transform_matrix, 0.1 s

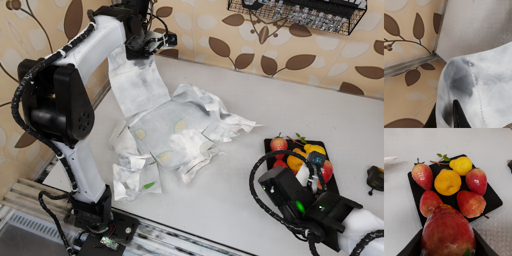R 225 -176 104, 76 -14 -63, -19 -98 -1, 54. L 474 364 236, 61 29 -74, -68 -29 -67, 13. Camera -117 3 710, 57 18 -80, 30 -95 0
right matrix: 0.617 -0.188 0.764 0.225 -0.129 -0.982 -0.138 -0.176 0.776 -0.013 -0.630 0.104; gripper: 0.054
left matrix: 0.404 -0.683 0.608 0.474 -0.914 -0.286 0.286 0.364 -0.021 -0.672 -0.741 0.236; gripper: 0.013

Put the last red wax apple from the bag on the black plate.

right matrix: 0.623 -0.196 0.758 0.224 -0.112 -0.980 -0.162 -0.180 0.775 0.016 -0.632 0.103; gripper: 0.048
left matrix: 0.403 -0.683 0.609 0.474 -0.915 -0.284 0.286 0.364 -0.022 -0.673 -0.739 0.236; gripper: 0.006
